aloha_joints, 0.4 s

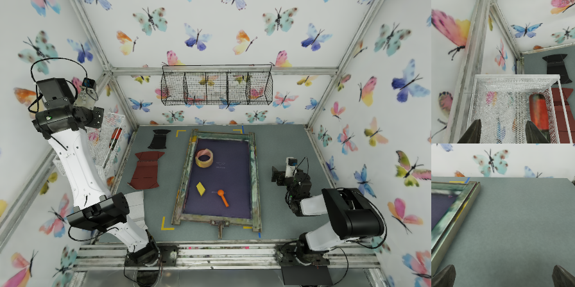R joints 2 90 14 57 0 0, 359 -291 90, 95 3 -33, 3 -100 0, 94. L joints 28 99 134 -70 6 32, 380 484 436, 76 29 -58, 5 -92 -39, 44. Camera -112 48 870, 63 0 -78, -1 -100 0
[0.482, 1.735, 2.334, -1.224, 0.102, 0.557, 0.47, 0.033, 1.576, 0.243, 0.992, -0.004, -0.008, 1.00]

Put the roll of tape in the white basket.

[0.180, 1.658, 2.188, -1.299, -0.030, 0.275, 0.49, 0.033, 1.576, 0.243, 0.992, -0.004, -0.008, 1.00]
